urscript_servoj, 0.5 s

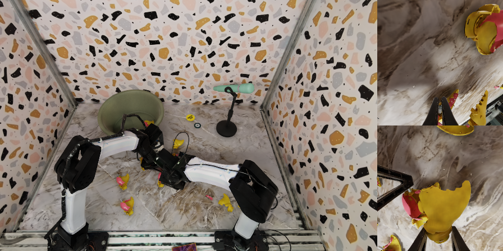R joints 54 95 60 -36 2 72, 217 -24 58, 23 23 -94, -28 -91 -29, 31. L joints -34 117 81 -47 25 -32, 290 19 33, -14 -42 -90, -4 -90 43, 4. Camera -161 -72 876, 65 -4 -76, -2 -100 3
servoj([0.9374, 1.6601, 1.0528, -0.6368, 0.0436, 1.2498]) # right
rq_move(171) # right
servoj([-0.6013, 2.0401, 1.4138, -0.8176, 0.4343, -0.5601]) # left
rq_move(244) # left

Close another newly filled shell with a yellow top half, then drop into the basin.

servoj([0.9409, 1.6551, 1.0691, -0.6001, 0.0229, 1.2314]) # right
rq_move(255) # right
servoj([-0.6015, 2.0610, 1.4210, -0.7703, 0.4366, -0.5728]) # left
rq_move(255) # left
